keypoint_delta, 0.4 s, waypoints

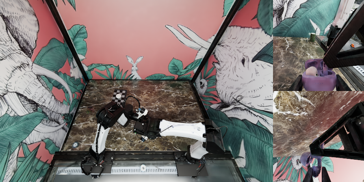R 123 726 312, 20 74 64, -79 -27 55, 13. L 109 767 332, 93 0 -37, -36 -19 -91, 49. Camera 880, 1 77 63, 100 -1 0

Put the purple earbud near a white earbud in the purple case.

R501503502496500502503501497 L500500500515508538485492462
